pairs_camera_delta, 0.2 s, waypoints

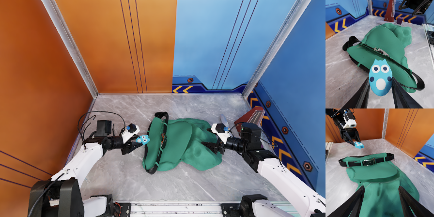R 212 136 689, -79 -14 59, 49 -73 48, 73. L -121 164 725, 79 8 60, 41 67 -62, 44. Camera 793, 0 -65 -76

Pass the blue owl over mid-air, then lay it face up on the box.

R: position x=+0 y=+0 z=+0 rotation rx=+0.1 ry=+0.0 rz=+0.0 grip=+1 | L: position x=+29 y=-18 z=-1 rotation rx=+1.6 ry=+2.3 rz=+3.5 grip=-44
